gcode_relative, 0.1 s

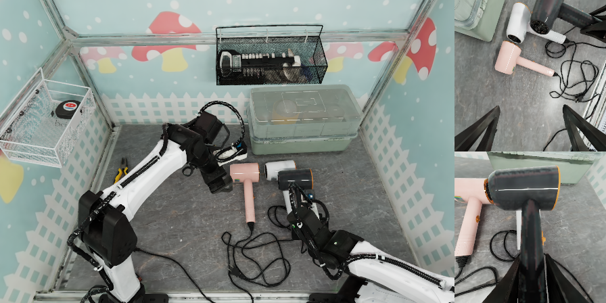R 240 -209 109, 76 -8 -65, -2 -99 11, 32. L 325 48 211, 15 -40 -90, -93 -36 1, 93. Camera -121 32 893, 62 0 -78, 0 -100 0

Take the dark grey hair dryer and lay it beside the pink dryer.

T1 G91 G1 X-2.2 Y14.4 Z0.1 A-0.8 B0.1 C2.6 S0.0
T2 G91 G1 X0.0 Y0.0 Z0.0 A0.0 B0.0 C0.0 S93.0
